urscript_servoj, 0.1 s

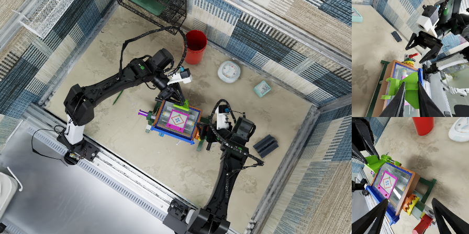R joints 7 95 79 -50 -39 -17, 366 -157 184, 23 66 -72, 58 -68 -44, 87. L joints -22 120 102 -41 66 8, 386 -17 213, -16 -93 -34, -70 -15 70, 23. Camera 163 -126 1189, 16 9 -98, 53 -85 0
servoj([0.1159, 1.6639, 1.3840, -0.8729, -0.6751, -0.2911]) # right
rq_move(8) # right
servoj([-0.3880, 2.0882, 1.7862, -0.7173, 1.1593, 0.1466]) # left
rq_move(189) # left

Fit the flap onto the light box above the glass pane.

rq_move(7) # right
servoj([-0.3874, 2.0956, 1.7712, -0.6996, 1.1553, 0.1492]) # left
rq_move(255) # left
